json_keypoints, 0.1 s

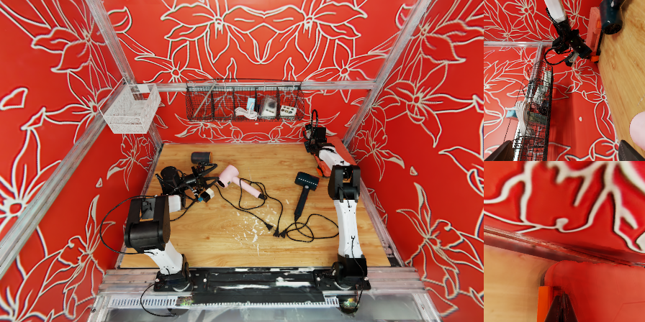R 689 -343 68, 78 -18 -60, 9 -92 39, 0. L 369 185 210, 42 -91 -1, -1 0 -100, 85. Camera -137 68 877, 65 0 -76, -1 -100 -1
{"right": {"points": [595.5, -321.7, 139.5, 688.5, -334.1, 64.0, 690.2, -352.5, 71.8]}, "left": {"points": [318.8, 294.6, 210.7, 368.0, 185.7, 157.4, 369.2, 185.3, 262.0]}}

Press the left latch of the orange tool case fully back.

{"right": {"points": [585.4, -308.4, 156.8, 674.6, -313.6, 75.9, 677.0, -332.4, 82.3]}, "left": {"points": [318.7, 294.7, 210.7, 367.8, 185.6, 157.4, 369.1, 185.3, 262.0]}}
